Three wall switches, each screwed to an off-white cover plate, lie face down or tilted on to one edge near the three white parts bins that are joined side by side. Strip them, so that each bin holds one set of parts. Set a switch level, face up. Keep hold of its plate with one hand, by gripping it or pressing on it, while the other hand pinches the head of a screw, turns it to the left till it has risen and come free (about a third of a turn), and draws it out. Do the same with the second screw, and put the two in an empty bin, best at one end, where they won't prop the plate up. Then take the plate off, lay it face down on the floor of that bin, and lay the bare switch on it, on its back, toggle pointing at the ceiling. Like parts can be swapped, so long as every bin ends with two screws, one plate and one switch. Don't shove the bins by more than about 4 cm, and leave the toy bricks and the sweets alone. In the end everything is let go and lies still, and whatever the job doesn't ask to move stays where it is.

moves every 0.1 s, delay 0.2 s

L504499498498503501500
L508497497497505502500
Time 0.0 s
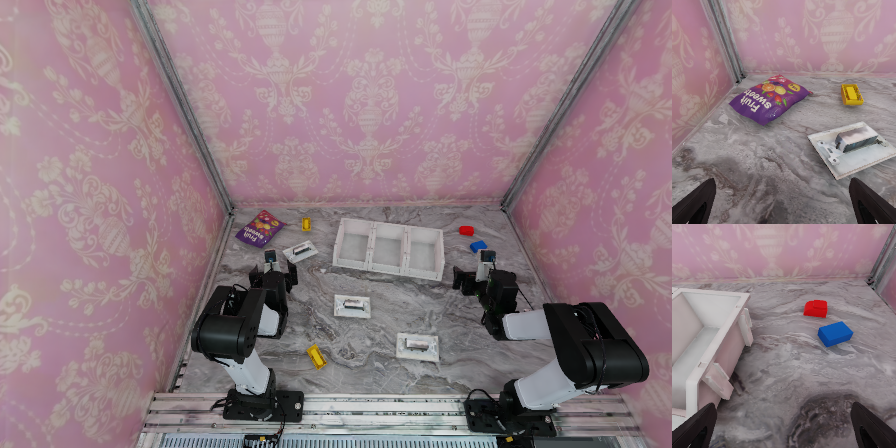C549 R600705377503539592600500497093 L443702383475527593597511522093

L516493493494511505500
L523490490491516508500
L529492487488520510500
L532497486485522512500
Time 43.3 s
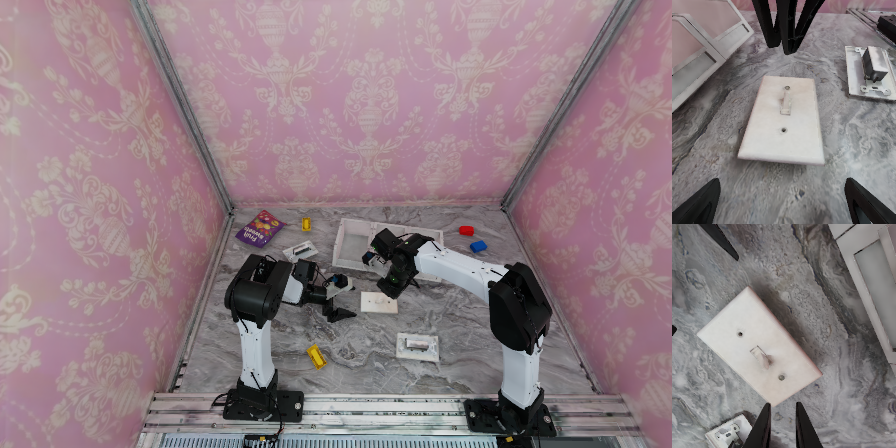C549 R534708357491599508580503560016 L509719357593537500500498400087

R502507497491584503500 L499497500
R502507498491585503500 L500497500
R502507498492585503500 L500497500
R502507498492585503500 L500497500
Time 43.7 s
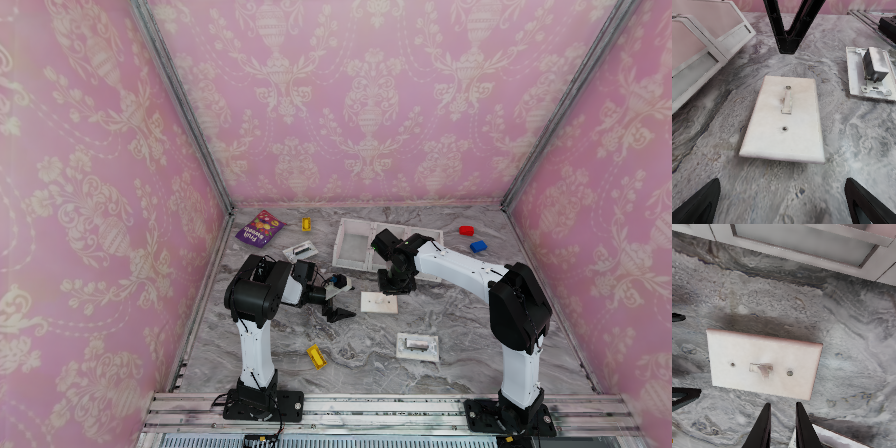C549 R535708357491599508598510484016 L509720357593537500501498400087

R502507498492585503500 L500497500
R502507498492585503500 L500498501
R502509498493562500500
R502511498495538498500
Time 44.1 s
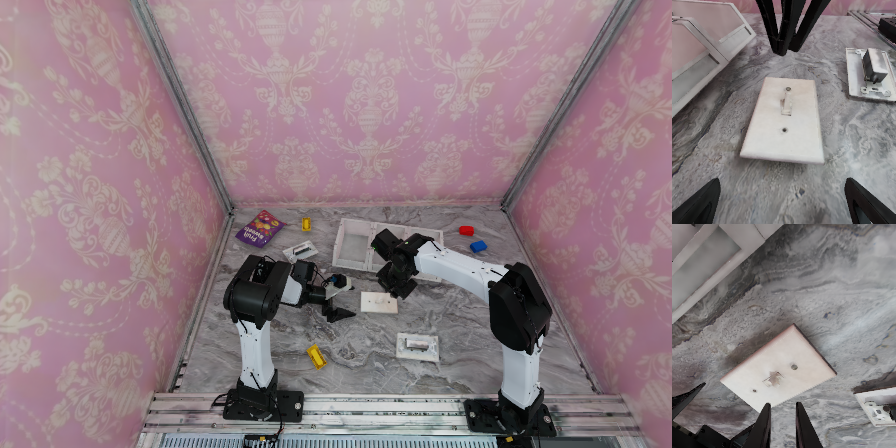C549 R535709357491599508563512423016 L509719357593536501501499400087

R502514498496519496500
R502516498496510495500
R502517498496505494500
R502514498497502495500
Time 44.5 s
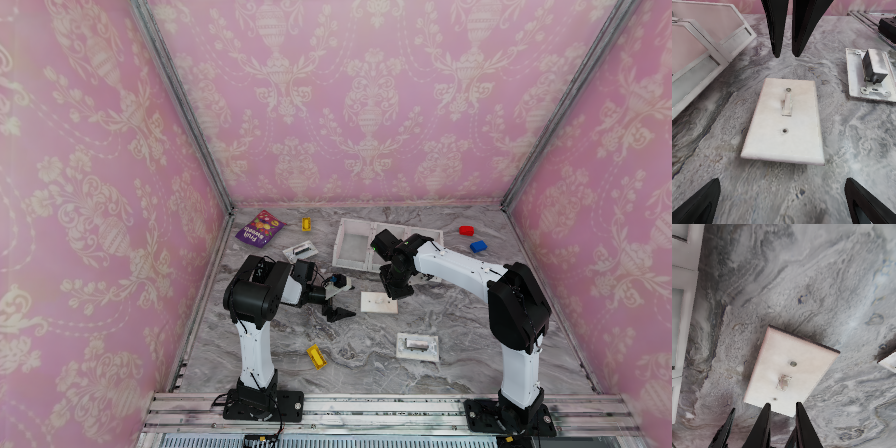C549 R535710357491599507526509404016 L509719357593536501501499400087

R501510499498501495500
R501507499499500496500
R501507499499500496500
R501507499499500496500
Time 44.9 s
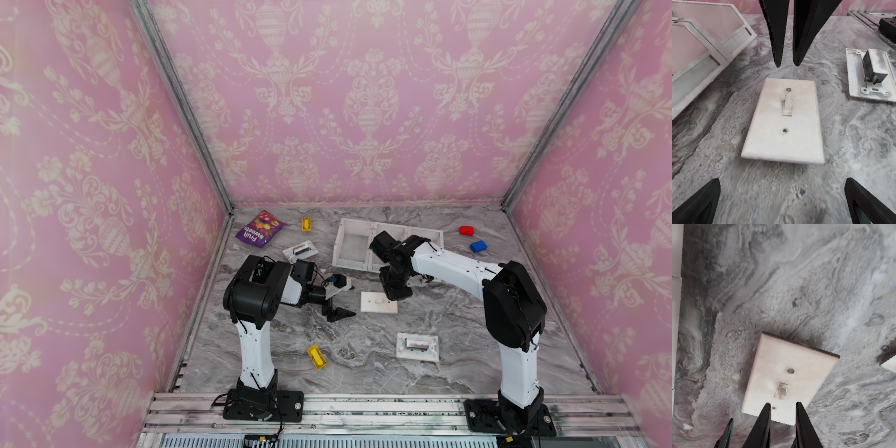C549 R535711357492600506524507403016 L509719357593536501501499400087

R502507499498500496500
R502507499498500496500
R503505498499500496500
R504502497499500497500
R503500498
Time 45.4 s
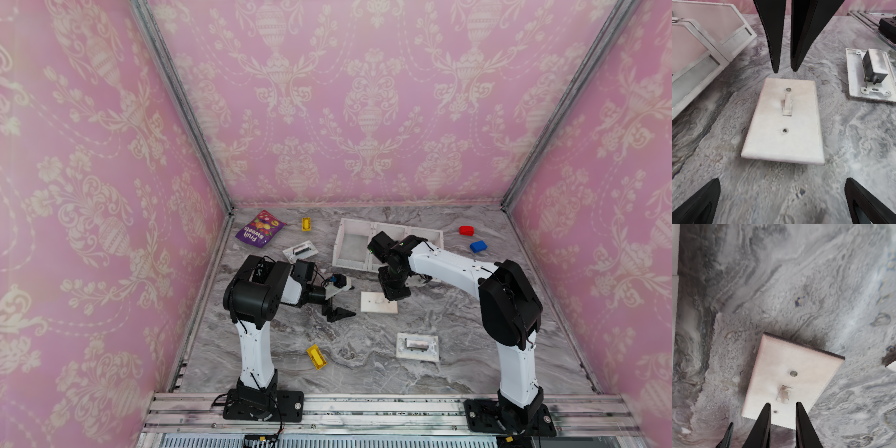C549 R535713357494600505524506403016 L509719357593536501501499400087

R503500499
hold
hold
R500502500
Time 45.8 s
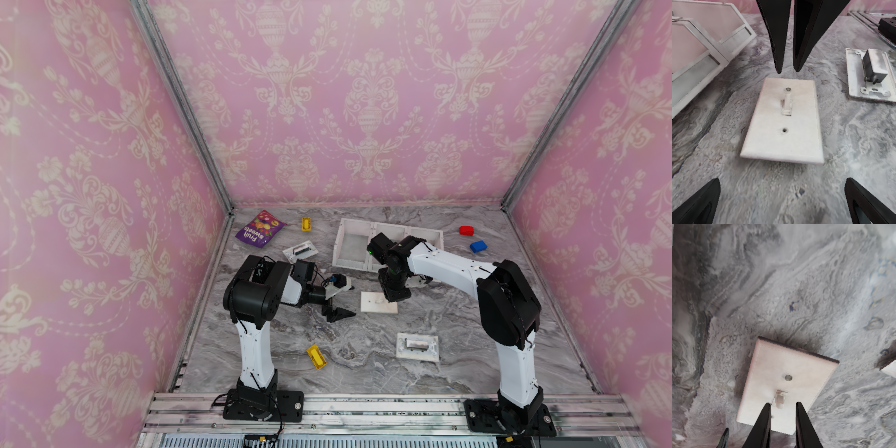C549 R535713356496600504524505403016 L509719357593537501501499400087

R500504501499500499500
R500504501
R500503501
hold
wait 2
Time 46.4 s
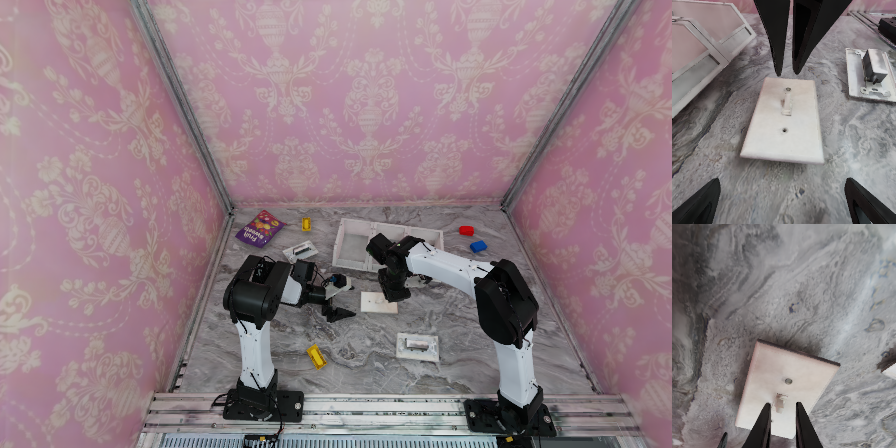C549 R536714356497600503524504403016 L509719357593537501501499400087

R500503500 L503501500
R500506499499500499500 L506502500500501500500
R501508498 L513503500500503500500
R501510498498500499500 L519505501500505500500
R500508498 L523508499499506500500
R500506499 L521510498498505500500
R500504499 L515509497497504501500
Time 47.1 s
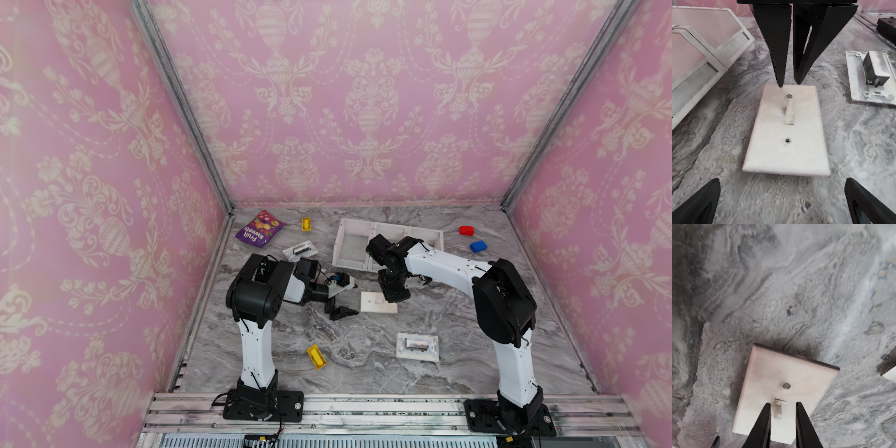C549 R536716356498600502525502403016 L513719358593536497497501400087

R500504499 L512507499498503500500
R500505499 L510506499498502500500
R500508499499500499500 L507507497497502501500
R500511499 L505507496497501501500
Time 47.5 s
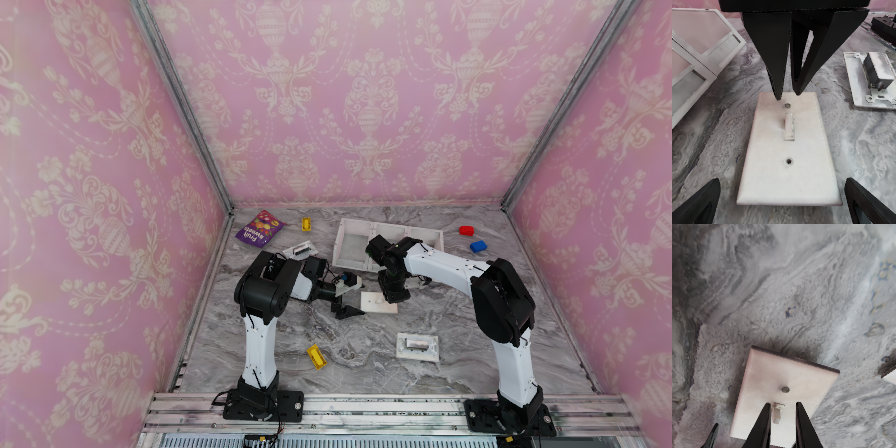C549 R536716356498600502525502403016 L517719358593536494493501400087

R500513499498500498500 L503506497
R500512500498500499500 L502506496
R499509500 L502507496497500501500
R498506501499500500500 L502507496
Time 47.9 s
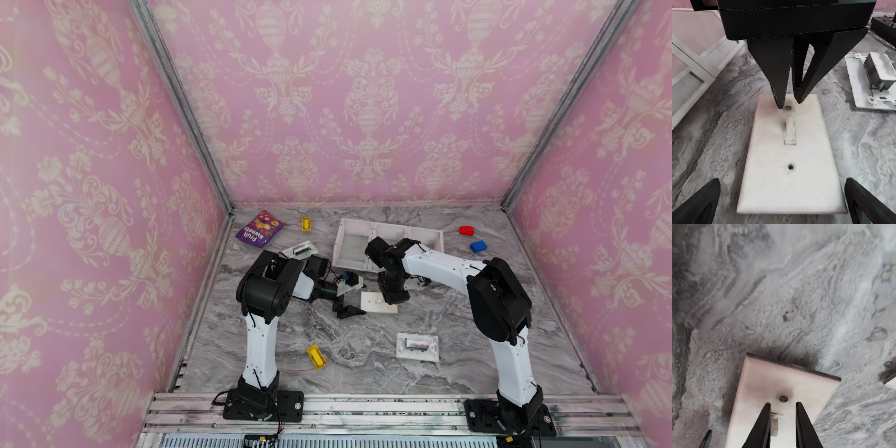C549 R536719355500600499525499403016 L518720358593536493492501400087

R498503501 L502506496498500501461
R498502502 L501503498499500500461
R499502501 L500501499500500500478
R499502501 L500501500500500500478
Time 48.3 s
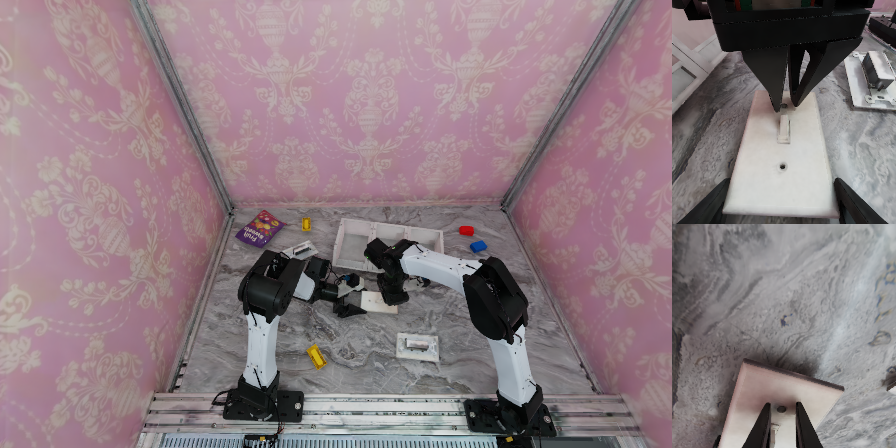C549 R536720355501600499525498403016 L518721357593536492492498400071

R499502500 L500501500500500500478
R499502500
R499502500
R499502500
R499502500
R499502500
R499502500
R499502500
R499502500
R499502500
R499502500
R499502500
R500501501
R501501501 L500499500
R501501501500500500484
R500501500500500500484
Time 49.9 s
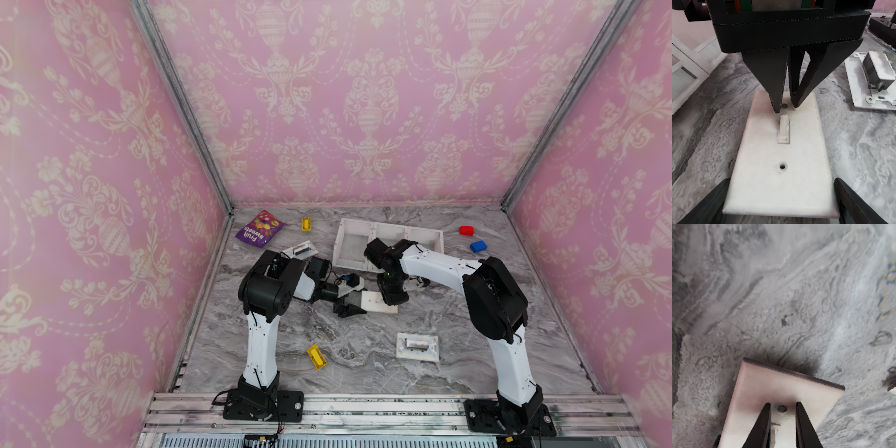C549 R536720356501600499525499403016 L518721358593536492492498400071

R501501499499499499495
R501501499500500500495
R501501499500500500495
R500501499500479500495
R501501499499457500495
R501501499499440500495
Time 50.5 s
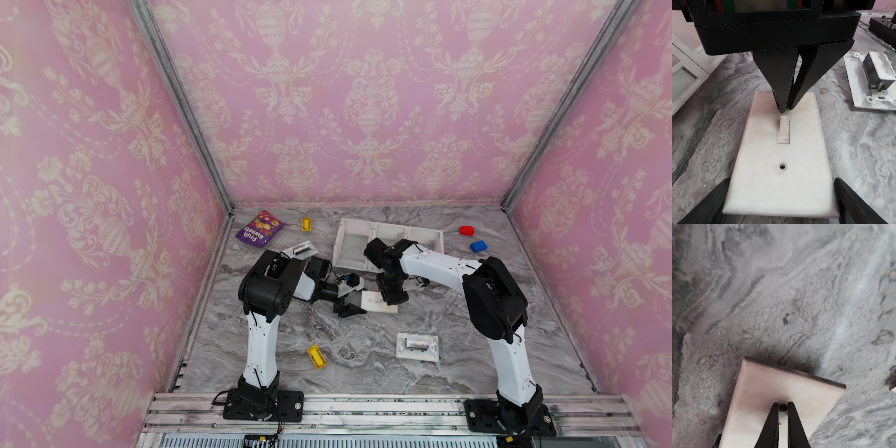C549 R536720356501600499526499403005 L518721358593536492492498400071

R501501499499431500495
R500501499500427500495
R500501499500425500495
R500501500499423500495
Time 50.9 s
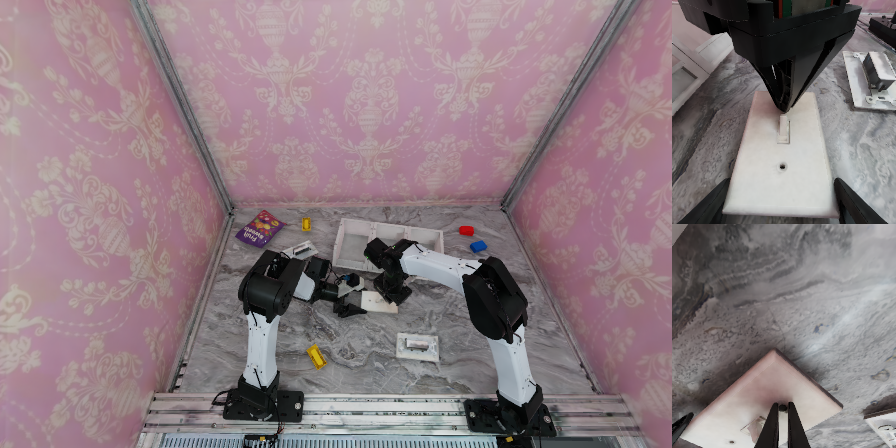C549 R536720356501600499576499435005 L518721358593536492492498400071

R501501499499423500495
R501501499499422500495
R501501499499422500495
R501502499499422500495
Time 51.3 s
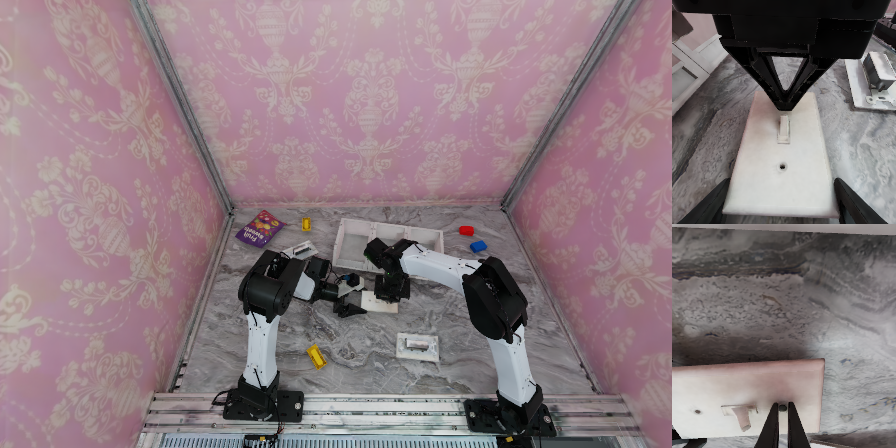C549 R536720356501600499600499501005 L518721358593536492492498400070

R501503498499422500495
R501501498499442500495
R501498498499464500495
R501495498499481500495
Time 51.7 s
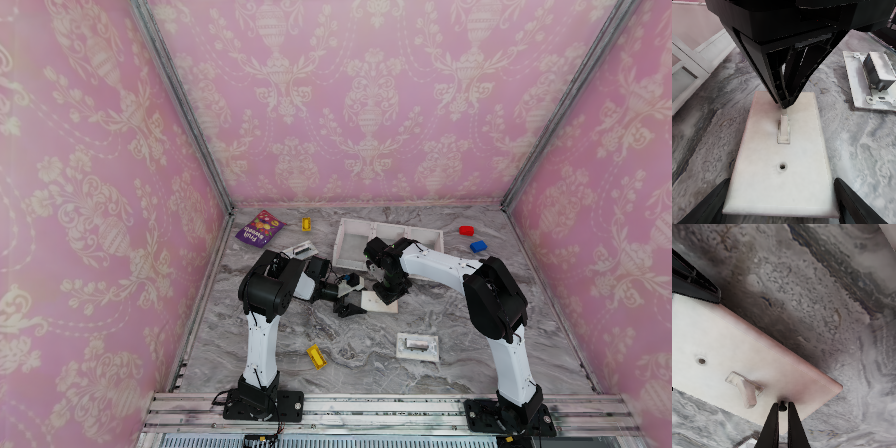C549 R535719356501600499576500565005 L518721358593536492492498400070

R501492498499490500495
R501489499500494500495
R500488500500497500495
R500488500
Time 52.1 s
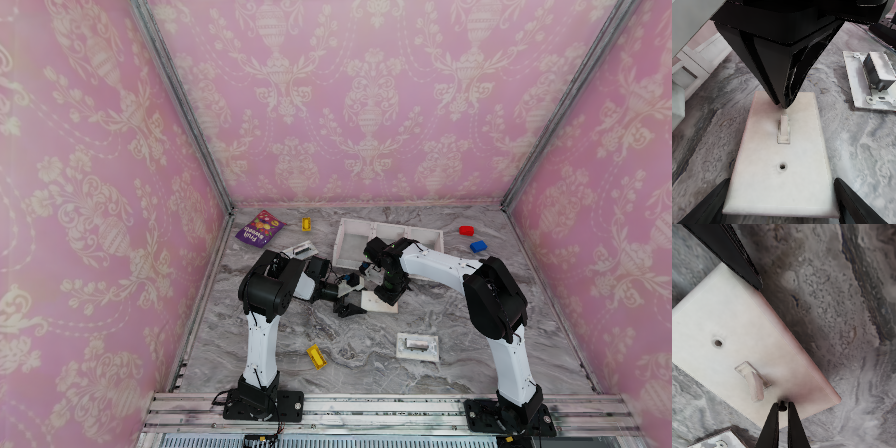C549 R535719356501600499566500575005 L518721358593536492492498400070

R501488500
R501489500
R500489500
R500489500
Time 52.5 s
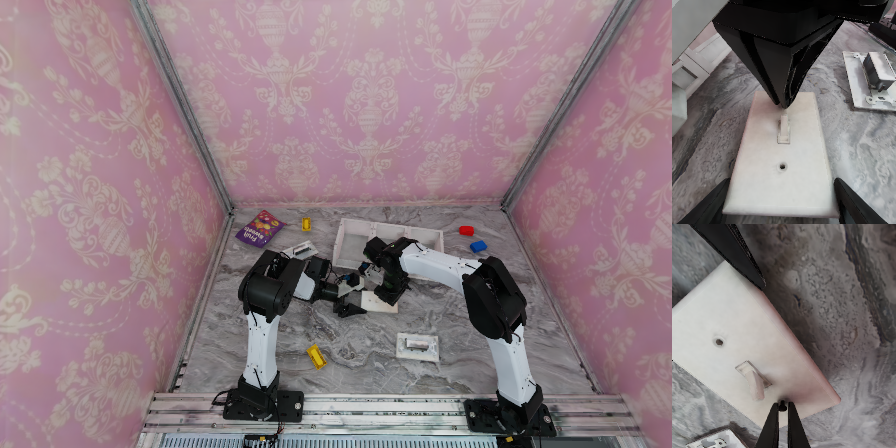C549 R535719356502600498565500576005 L518721358593536492492498400070

R500489500
R500489500
R500491500
R500492500
R500493501
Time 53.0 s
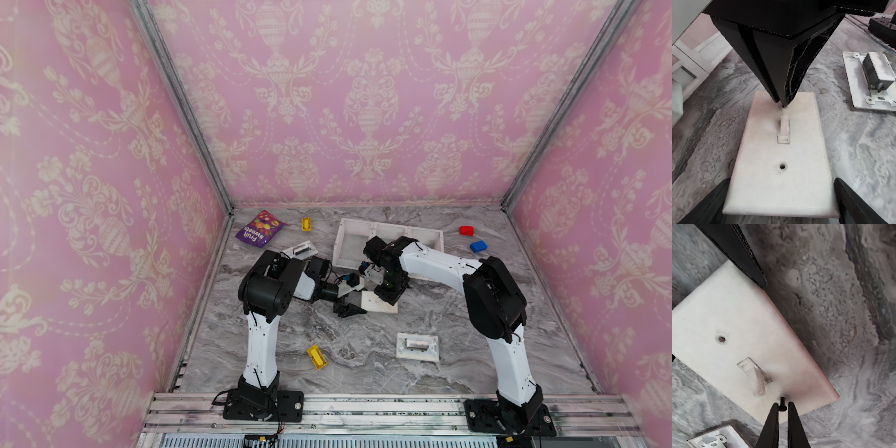C549 R535719356502600498564500577005 L518721357593536492492498400070

R500493501
R499494501
R499494501
R499496501
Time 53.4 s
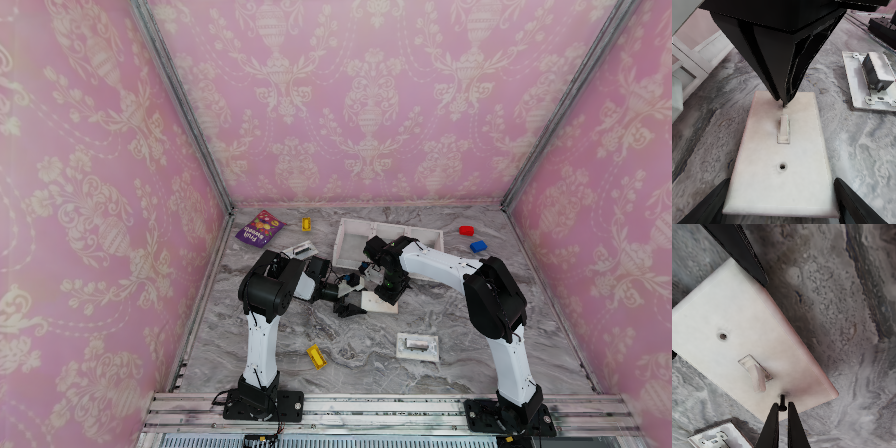C549 R536718356502600498564500577005 L518721357593536491492498400070

R499498501
hold
hold
hold
